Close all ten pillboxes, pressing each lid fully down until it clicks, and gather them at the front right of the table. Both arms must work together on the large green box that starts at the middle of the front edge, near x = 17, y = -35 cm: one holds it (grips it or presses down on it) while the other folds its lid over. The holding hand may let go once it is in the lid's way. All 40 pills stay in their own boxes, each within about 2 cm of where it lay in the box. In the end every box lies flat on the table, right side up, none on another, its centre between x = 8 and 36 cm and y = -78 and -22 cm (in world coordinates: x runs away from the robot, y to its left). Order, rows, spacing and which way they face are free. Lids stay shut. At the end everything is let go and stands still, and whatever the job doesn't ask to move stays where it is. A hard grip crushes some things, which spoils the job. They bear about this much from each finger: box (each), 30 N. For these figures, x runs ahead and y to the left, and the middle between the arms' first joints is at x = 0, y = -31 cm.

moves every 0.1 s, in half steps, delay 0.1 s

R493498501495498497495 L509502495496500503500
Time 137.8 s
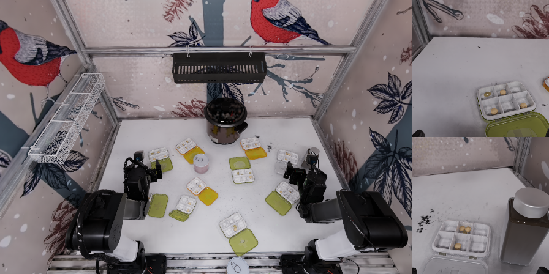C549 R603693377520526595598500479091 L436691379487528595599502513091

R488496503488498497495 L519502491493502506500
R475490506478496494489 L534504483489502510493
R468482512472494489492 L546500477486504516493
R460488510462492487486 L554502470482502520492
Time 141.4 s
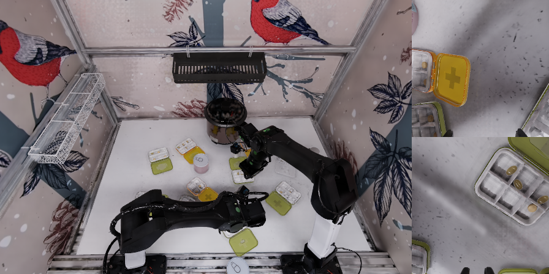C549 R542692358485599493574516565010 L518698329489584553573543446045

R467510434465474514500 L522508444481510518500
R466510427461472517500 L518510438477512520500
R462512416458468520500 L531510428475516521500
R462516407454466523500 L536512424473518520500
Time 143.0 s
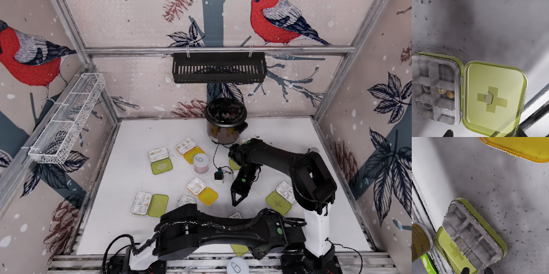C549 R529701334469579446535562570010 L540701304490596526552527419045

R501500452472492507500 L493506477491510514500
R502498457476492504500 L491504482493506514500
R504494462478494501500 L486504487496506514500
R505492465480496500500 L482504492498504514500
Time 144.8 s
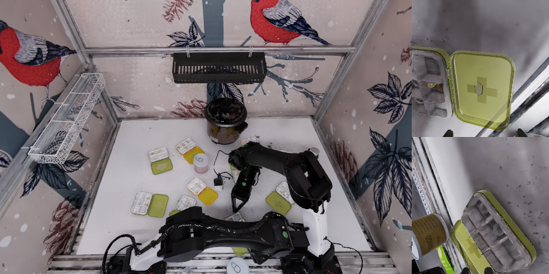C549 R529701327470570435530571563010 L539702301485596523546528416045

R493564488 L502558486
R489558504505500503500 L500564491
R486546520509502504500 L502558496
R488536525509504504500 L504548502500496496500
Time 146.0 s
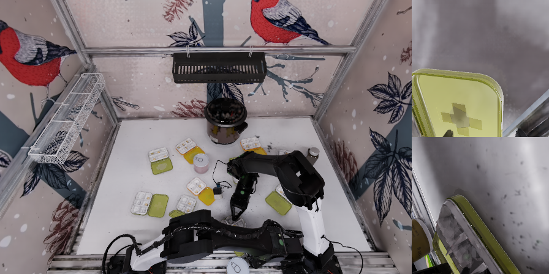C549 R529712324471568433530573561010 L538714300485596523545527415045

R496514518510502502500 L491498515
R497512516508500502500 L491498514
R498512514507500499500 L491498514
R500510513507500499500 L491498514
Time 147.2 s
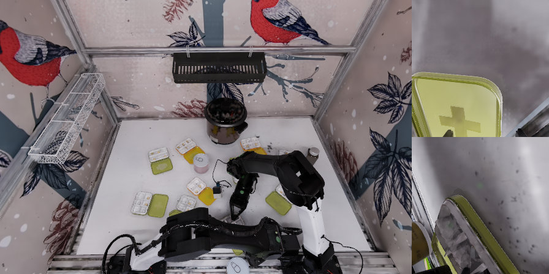C549 R528712325469568434530573562010 L538714300487597522546525415045

R502510510 L494498508
R502508510 L494498508
R502508510 L494498508
R502508510 L494498508
R502508510 L494498508
R502508510 L494498508
R502508510 L494488508505500503500
R502508510 L493478510507500503500
R502508510 L493466510512500508500
R502508510 L499456506516500508500
R507508503504498495500 L514452489515502505500
R511508496502494492500 L517458483516502503500
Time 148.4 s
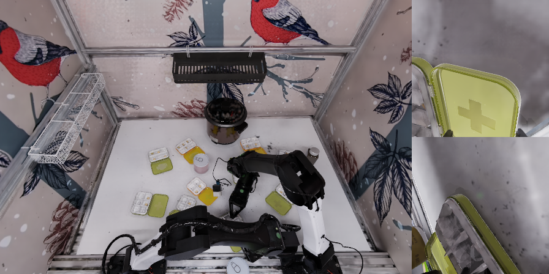C549 R527712326466568435529573562010 L535709305481594528545534418045

R511508494502494492500 L516470479515502505500
R511508496502494492500 L515490472508502502500
R511508496502494492500 L516500466502502501500
R511508496502494492500 L518504462498502499500
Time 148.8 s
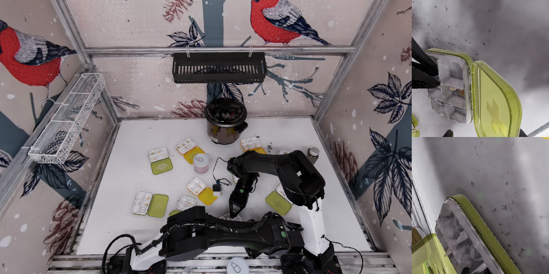C549 R527712326466568435529573562010 L534703309476589539544546423045

R511508496502494492500 L521502459498502499500
R512508497502496492500 L524500458496502498500
R512508499502496492500 L526504455496504498500
R512508497502496492500 L527510451494504495500
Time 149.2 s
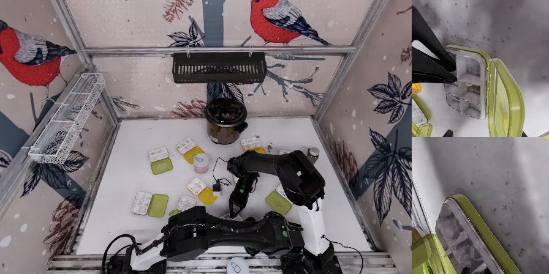C549 R527712326466568435529573562010 L533700311473586544542551425045

R512508497502496492500 L529516447490504493500
R512508497502496492500 L530518446488502492500
R512508497502496492500 L530520446486502491500
R512508497502496492500 L531520444486502491500
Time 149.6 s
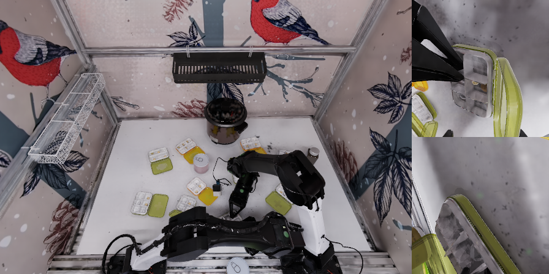C549 R527712326466568435529573562010 L533699311473585545542553426045

R512508497502496492500 L526520448486502491500
R512508497502496492500 L520516463486500493500
R512508497502496492500 L512512479487498494500
R512508497502496492500 L509506491492498494500
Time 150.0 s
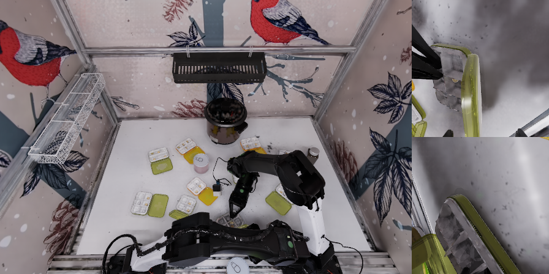C549 R527712326466568435529573562010 L536701305475587542541549423045

R512508497502496492500 L504504495
R512508497502496492500
R512508497502496492500
R512508497502496492500 L496500503
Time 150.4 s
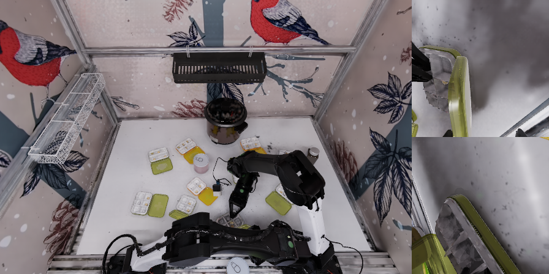C549 R527712326466568435529573562010 L537702304477589540543546422045

R512508497502496492500 L496498503
R512508497502496492500 L495498502
R512508497502496492500 L495498502
R512508497502496492500 L495498502
R512508497502496492500 L496496503
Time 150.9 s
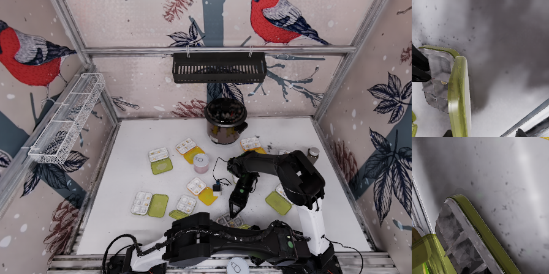C549 R527712326466568435529573562010 L536703304476589540543546422045

R512508497502496492500 L499496502
R512508497502496492500 L502494501
R512508497502496492500 L502494501
R512508497502496492500 L487492523502498501500
R512508497502496492500 L473488545502496501500
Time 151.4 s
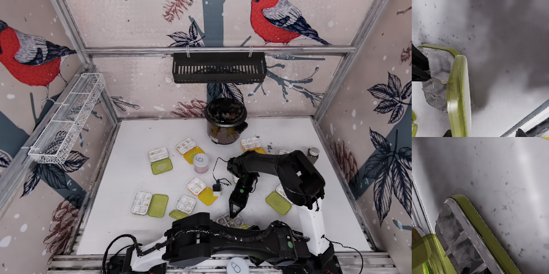C549 R527712326466568435529573562010 L536703304476588540542547422045

R512508497502496492500 L471480548507496503500
R512508497502496492500 L479466545515498505500
R512508497502496492500 L487458542520502505500
R512508497502496492500 L480456543521504508500
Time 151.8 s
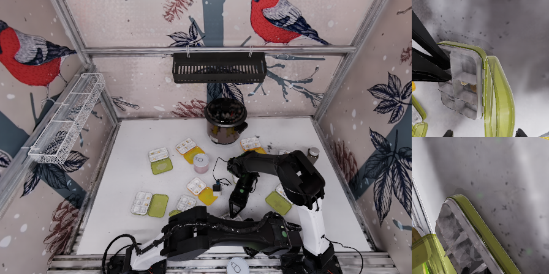C549 R527712326466568435529573562010 L531702311471586543543551426045

R512508497502496492500 L476456551519502507500
R512508497502496492500 L471456557519502507500
R512508497502496492500 L464468563516502508500
R512508497502496492500 L462480562514502509500
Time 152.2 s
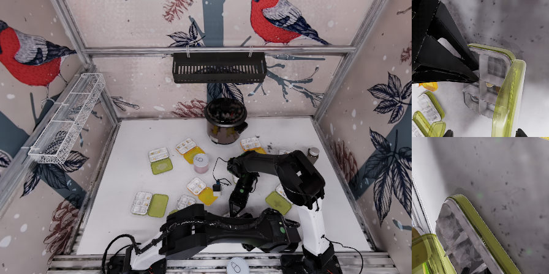C549 R527712326466568435529573562010 L528698317469582549541558430045

R512508497502496492500 L473492549509504504500
R512508497502496492500 L484498539506504501500
R512508497502496492500 L494498526504504497500
R512508497502496492500 L498498523502504496500
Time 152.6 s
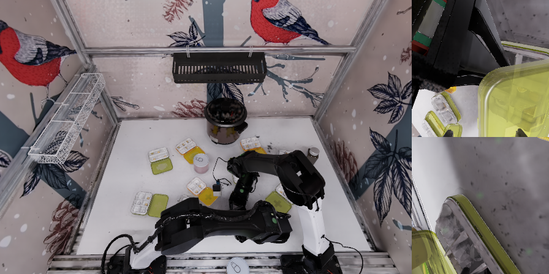C549 R527712326466568436529573562010 L524698322468580551539560430045

R506480505502496492500 L496502522496502494500
R501452516502496492500 L495508524491500491500
R498444519503496495500 L496508522489498490500
R500432529495498496500 L500514515484500488500
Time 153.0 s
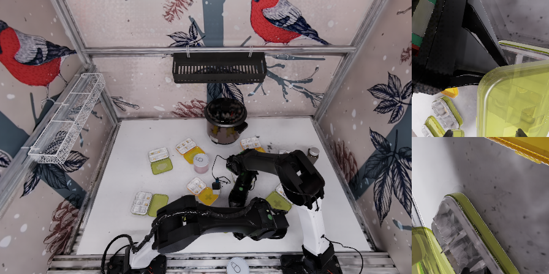C549 R526711332469574441529567569010 L522700325469582549540558429045

R507426532485500495500 L504516506481502484500
R509422542479500497500 L504518506475502482500
R516434518478502499500 L506510505481502484500
R522432510482500505500 L508516511477502483500
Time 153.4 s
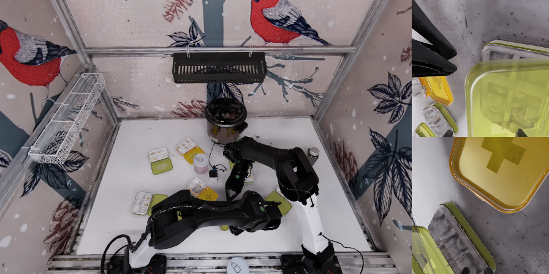C549 R525706345469577444530564571010 L521703327472587541543549425045

R523426513487498509500 L506524511474502479500
R514428518490498513500 L504524511475502482500
R514432522494500517500 L506528511473502478500
R516438514494498517500 L509536509469504477500
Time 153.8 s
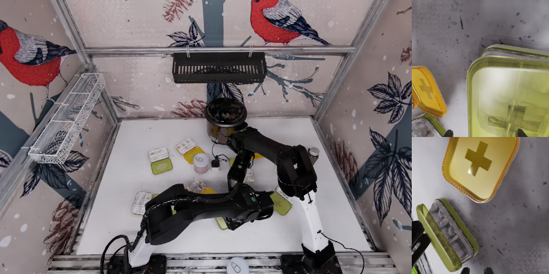C549 R527702352466578447527562574010 L519706330478592532547539420045

R511446496491498514495 L508546506467504476500
R505454485489498510495 L512550503464504477500
R502460468484498506500 L514538498472506480500
R500460467482498505500 L512536499476506485500
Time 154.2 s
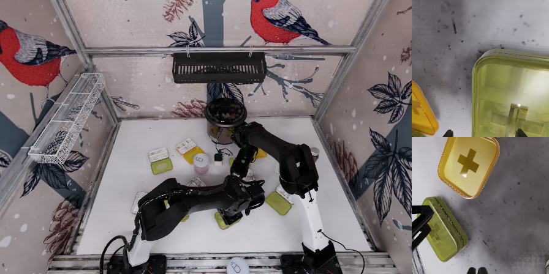C549 R529700356464579450524560577001 L518709331487598518550522416045

R500460467482500505500 L512534499481504489500
R497460468482500505500 L512534499485504491500
R497462470484502506500 L510506498488502492500
R497466474487502505500 L511484496490502493500
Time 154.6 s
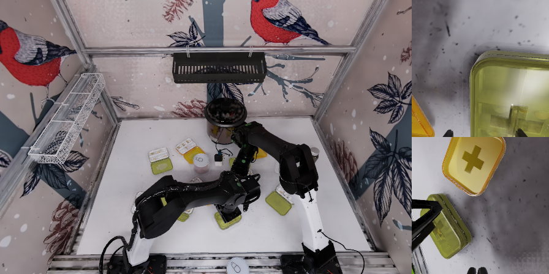C549 R529699355464577447523562575001 L518709331491599512550515415045

R499474478489502504500 L511474496492502494500
R501478483492502503500 L517462492492502494500
R504482486494500499500 L520454490493502492500
R506484487 L521454488493502492500
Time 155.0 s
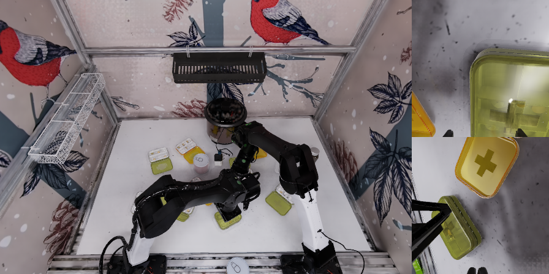C549 R528697354462575445522565573001 L519707331491599510550513414045

R508486488 L517458483493502492500
R508486488 L514462484493500492500
R508486488495500496500 L515462487495500491500
R508488488495500496500 L518462486495500491500
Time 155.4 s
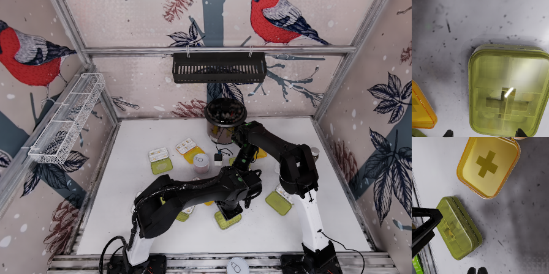C549 R528697354461575446522564573001 L519703330491599508550511414045

R508490488494500495500 L519462487495500491500
R508494488494500495500 L520462485495500491500
R509496486492500494500 L519468487497500492500
R509498485492500494500 L517474488497500492500
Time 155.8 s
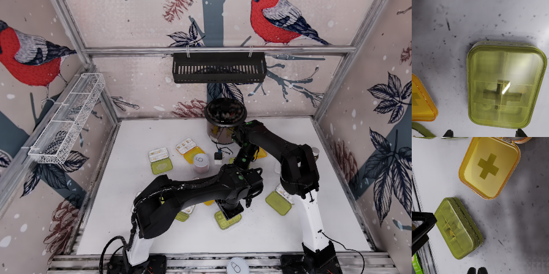C549 R528696354461575447521564574001 L520701330491599507550510414045

R509498485492500494500 L516478490498500490500
R509498485492500494500 L517480492498500490500
R511498485492500494500 L517480492498500490500
R509498485491500496500 L517482492498500490500
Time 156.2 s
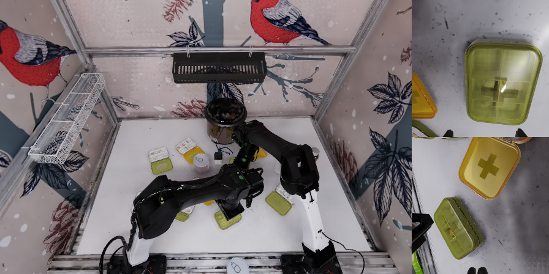C549 R528696354461575447521564574001 L520700329492599506549509414045

R509498485491500496500 L516484494499500493500
R509498485492500494500 L512488497501500494500
R509498485491500496500 L507494499
R509498485491500496500
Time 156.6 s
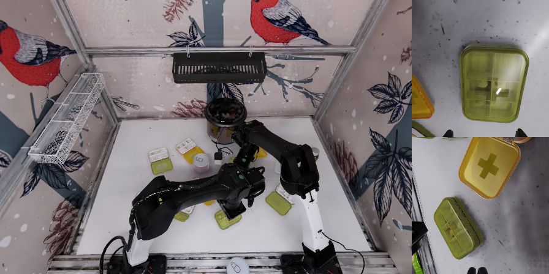C549 R528696354461575447521564574001 L522698328495600506550507413045

R509496486491500496500
R506494487493500497500
R506494487493500497500
R506494487493500497500
R506494487493500497500
R506494487493500497500
R506494487493500497500
R506494487493500497500
R506494487493500497500
R506494487493500497500
R509496491497506492505 L491500500497504501500
R512498493501512489505 L484498501495510502500
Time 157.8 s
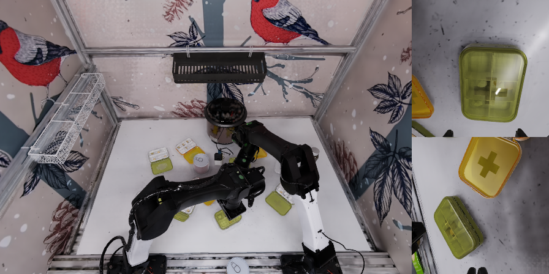C549 R528696353461575446522564574001 L522698328496600506550507414045

R516500499499522478506 L472494503492518503500
R514502513501530470506 L466490502489526504500
R510508527507536466506 L456488504487530505494
R511514529510540465500 L451488501484532506494
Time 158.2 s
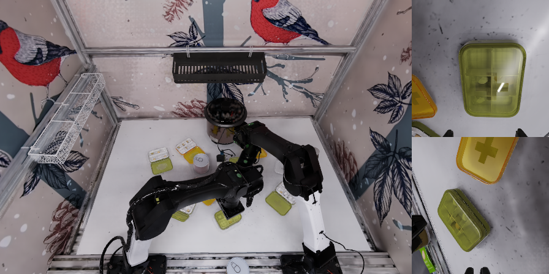C549 R531695351466577446538563567006 L520696329497600504542505409042

R509514533515542467500 L448490498483536508495
R504516544521544470500 L447490495481536507500
R497520554526544472505 L450492494482538505500
R490526564532544475505 L448492493480538504500
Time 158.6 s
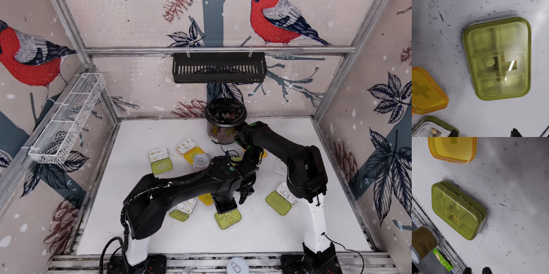C549 R536694349473582449563555555009 L514694330496600499529500404038

R484530572537544478505 L448492493480538504495
R480530581542544482500 L451492492480538504495
R475530586543546483500 L449494492480538504495
R474528589545548484500 L450494490481538502500
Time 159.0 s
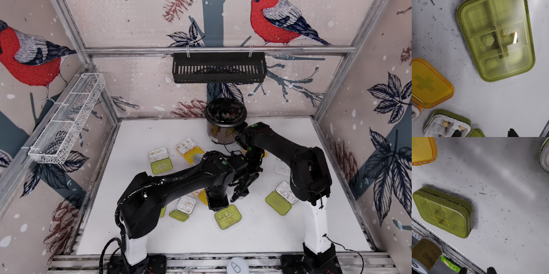C549 R539696350480587455581540542014 L509693331495600494513495401032

R472528593546548486506 L449494492479538501500
R469526594548548487506 L450494490479536501500
R468524597549548490506 L451494491478536501495
R467522599549550490500 L450496488478538501494
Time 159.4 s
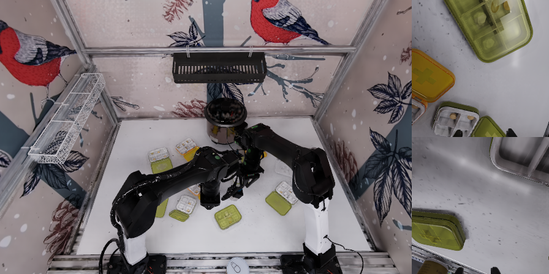C549 R540698352486593465593524526020 L503691332494599489498489401029

R465522603550550492500 L450498488478538499495
R464520605552550493500 L450498485477538498500
R463518608554550494500 L450498485477536498500
R460514609554552497500 L451498486477536498500
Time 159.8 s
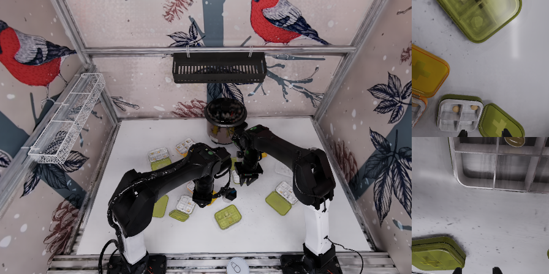C549 R541700356492596474599510507022 L497691333493598484482482403024

R458512613554552499500 L451498486477536498500
R457512615555552499500 L452498484476538495500
R456510618556552502500 L450500483476538495500
R453510619556552502500 L451500482474536494500
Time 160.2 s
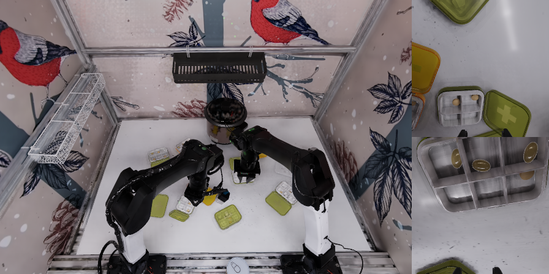C549 R541701361498599485599500486022 L491691334492597479468477408024

R451510623558554503500 L451500482474536494500
R450510627557554505500 L453500482475536493500
R448510630559554506500 L452502480475536493500
R446512634560554508500 L453502478473536492500
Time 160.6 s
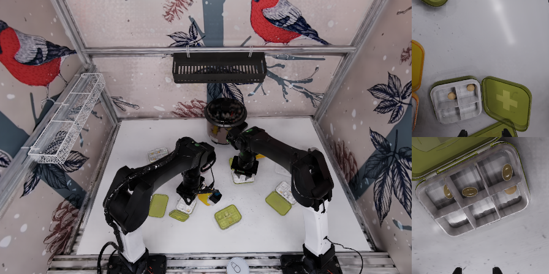C549 R540701367503600497593496463022 L485692335491596474453472416024

R446516634560554508500 L453502478473536492500
R446518634560554508500 L455502479473536492500
R445514636561554511500 L453504478471536491500
R446512634560552513500 L455504479470534493500
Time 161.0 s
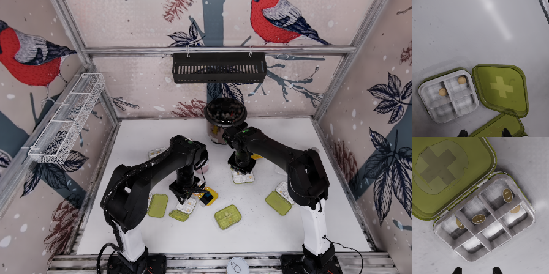C549 R539703374508599508582497443022 L480693336491595469440470426024

R449508619555540515500 L463504476474526494500
R448504615553534514500 L468506474475524497500
R450504611550530515500 L469508472474522499500
R448504611550530515500 L468508474474518499500
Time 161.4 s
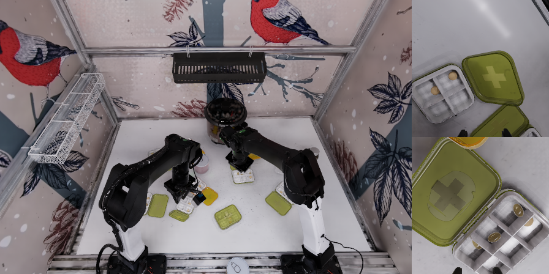C549 R538704379512598515572502430022 L477693336491594467431470434024

R450504607548528516500 L467508476476516500500
R452502599546520515500 L472508474477512502500
R450502598545518517500 L474508475477514502500
R450502598546520515500 L474508475475514502500
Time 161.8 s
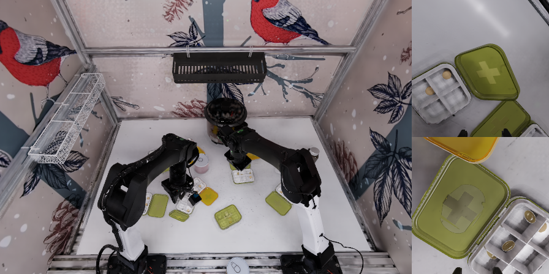C549 R537704382514597519565506424022 L475693336492593465426471439024

R449502600546522515500 L470508475475514502500
R451502596545518517500 L472508476476510504500
R452500588542512515500 L477508474478508505500
R455500583539508516500 L480508473477506507500
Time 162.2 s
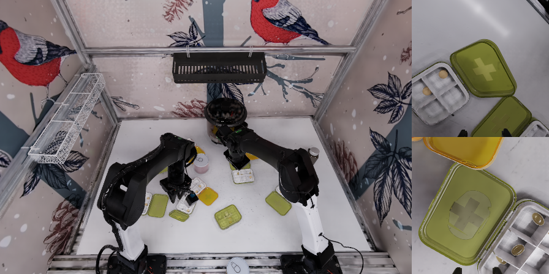C549 R537705384516596522560509421022 L473693336492593464423471443024

R456500581537506515500 L482508472479504508500
R456500581537506515500 L481508474479504508500
R456500579537504515500 L481506474479502508500
R456498575535504514500 L482506476481502507500
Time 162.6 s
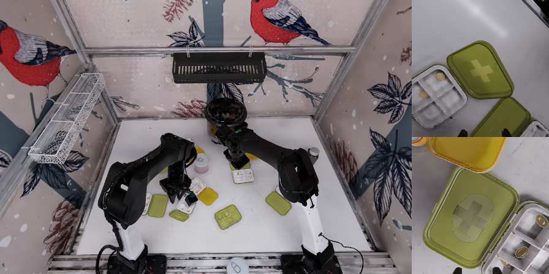C549 R537706386517595525559510420022 L472694335490591461423468445024

R457492568533502515500 L488502483488502503500
R461488559528502515500 L493498490495502502500
R465486552524500515500 L498498495
R471486544519500516500
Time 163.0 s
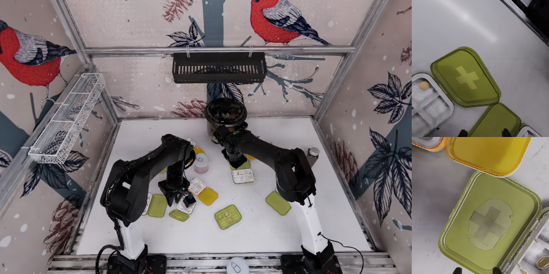C549 R534706390516594531558517420022 L471694333488589456423464447024

R475490535516500512500
R482494525511500510500
R488496516507500508500
R493498510505500504500
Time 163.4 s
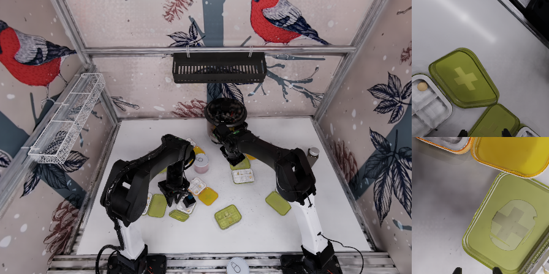C549 R532705394512592537557524421022 L471694333488589455423463448024

R496500505
hold
R502502496
R502502496
